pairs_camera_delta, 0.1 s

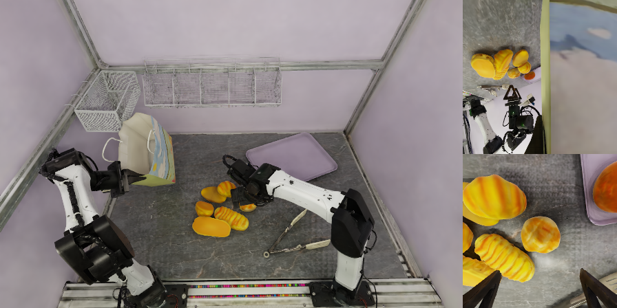R 70 171 860, -4 39 92, 98 -16 11, 96. L -299 79 752, 65 2 76, -25 -94 24, 2. Camera 881, 0 -64 -77

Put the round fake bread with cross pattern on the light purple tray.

R: position x=-3 y=+5 z=+39 rotation rx=+0.4 ry=+0.6 rz=+1.4 | L: position x=+0 y=+0 z=+0 grip=-2
